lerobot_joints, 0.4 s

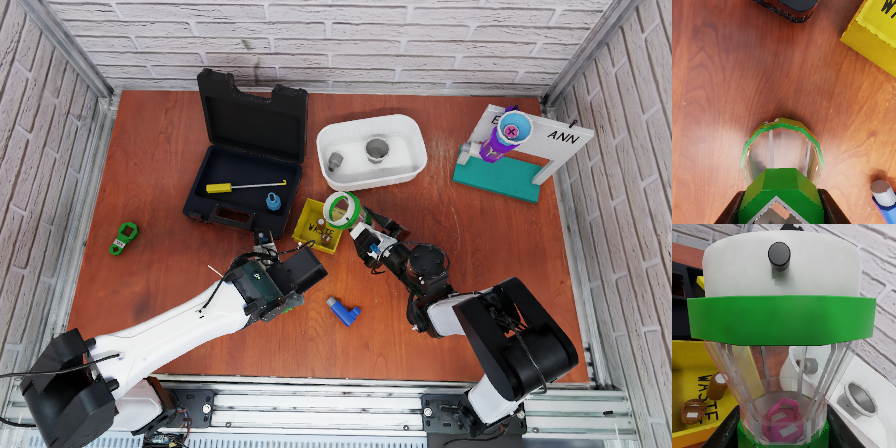R joints 26 106 25 73 -15 -29, 365 -80 114, 74 65 -15, 64 -62 45, 44. L joints -51 94 64 -53 -14 -65, 226 86 82, 26 6 -96, 24 -97 0, 43. Camera 67 -30 911, 34 0 -94, 2 -100 1
{"right_j1.pos": 25.9, "right_j2.pos": 105.7, "right_j3.pos": 24.9, "right_j4.pos": 72.8, "right_j5.pos": -15.5, "right_j6.pos": -29.3, "right_grip.pos": 50, "left_j1.pos": -50.9, "left_j2.pos": 94.3, "left_j3.pos": 64.5, "left_j4.pos": -53.3, "left_j5.pos": -14.3, "left_j6.pos": -64.8, "left_grip.pos": 48}

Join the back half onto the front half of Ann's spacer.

{"right_j1.pos": 25.9, "right_j2.pos": 105.7, "right_j3.pos": 24.9, "right_j4.pos": 72.8, "right_j5.pos": -15.5, "right_j6.pos": -29.3, "right_grip.pos": 0, "left_j1.pos": -47.1, "left_j2.pos": 91.9, "left_j3.pos": 76.7, "left_j4.pos": -66.5, "left_j5.pos": -10.4, "left_j6.pos": -62.5, "left_grip.pos": 0}
